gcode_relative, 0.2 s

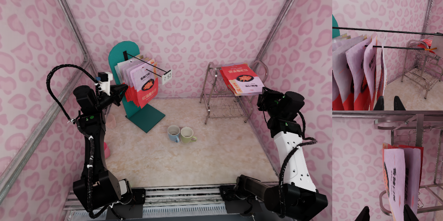R 364 -408 407, 98 -17 -13, -13 0 -99, 37. L 377 274 451, 75 -66 3, -66 -75 7, 13. Camera -145 95 870, 66 -2 -75, -3 -100 0

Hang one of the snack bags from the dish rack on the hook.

T1 G91 G1 X3.0 Y-8.9 Z-7.4 A0.2 B1.3 C-1.1 S35.8
T2 G91 G1 X0.0 Y0.0 Z0.0 A0.0 B0.0 C0.0 S14.2
